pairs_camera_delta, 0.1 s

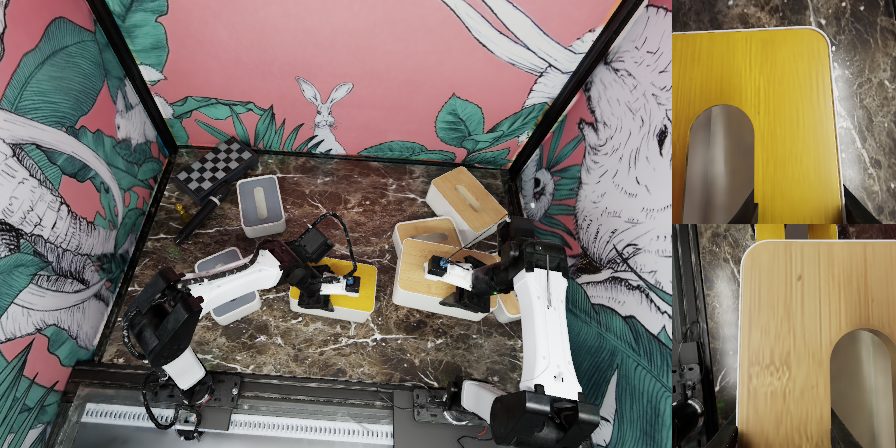R 238 147 803, -51 35 79, 22 -84 51, 46. L -13 189 926, 47 54 70, -15 83 -54, 43. Camera 988, 3 -51 -86

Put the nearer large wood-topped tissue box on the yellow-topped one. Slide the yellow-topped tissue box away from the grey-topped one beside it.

R: position x=+0 y=+0 z=+0 grip=-46 | L: position x=+17 y=-14 z=-12 rotation rx=+1.2 ry=+6.2 rz=+1.1 grip=-43
